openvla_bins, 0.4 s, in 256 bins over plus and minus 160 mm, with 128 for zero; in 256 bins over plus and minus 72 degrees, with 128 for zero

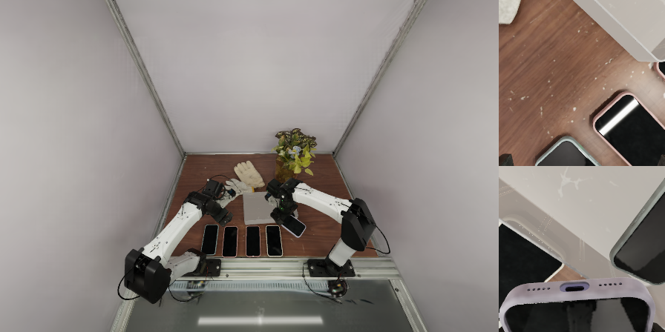R 169 257 818, 5 69 72, 73 -52 45, 78. L -128 231 795, 23 44 86, 71 53 -46, 94. Camera 893, -1 -65 -76

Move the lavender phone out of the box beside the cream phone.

146 154 107 128 118 117 152 128 128 128 128 128 128 254
